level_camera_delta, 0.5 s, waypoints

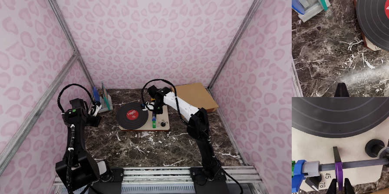R 65 760 497, -11 98 14, 1 -14 99, 11. L -316 696 386, 11 91 40, 97 -1 -25, 0. Camera 888, -1 76 65, 100 1 0

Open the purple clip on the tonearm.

R500500500499499499491 L500500499500500501500
